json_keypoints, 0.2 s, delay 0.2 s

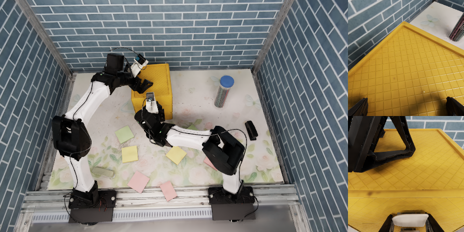R 378 37 191, 95 6 -32, 7 -100 1, 37. L 497 75 236, 51 -61 -60, -77 -64 -1, 93. Camera -144 -44 986, 50 -2 -87, -3 -100 0
{"right": {"points": [264.3, 29.3, 229.4, 375.9, 65.4, 191.1, 380.0, 8.4, 191.8]}, "left": {"points": [435.1, 148.5, 308.7, 453.5, 39.0, 236.1, 540.3, 111.6, 236.8]}}

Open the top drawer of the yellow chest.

{"right": {"points": [212.7, 21.6, 226.8, 325.3, 51.1, 188.1, 327.4, 0.2, 188.9]}, "left": {"points": [430.4, 151.0, 292.1, 444.2, 46.4, 211.6, 529.8, 120.5, 209.6]}}
